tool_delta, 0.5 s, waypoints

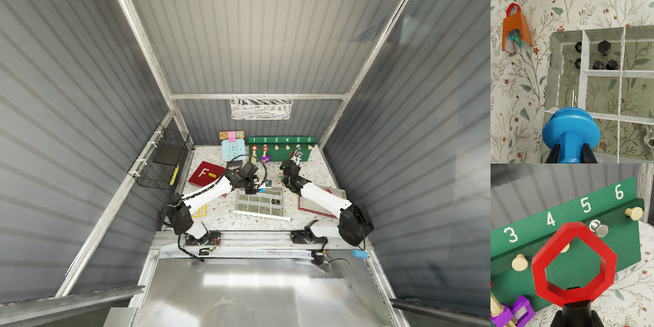R 269 657 533, 31 24 92, 91 20 -36, 16. L 67 712 374, 56 80 20, -7 28 -96, 16. Camera 897, -1 79 61, 100 2 0

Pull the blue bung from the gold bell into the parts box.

R508479500513522484484 L463515513473481495484
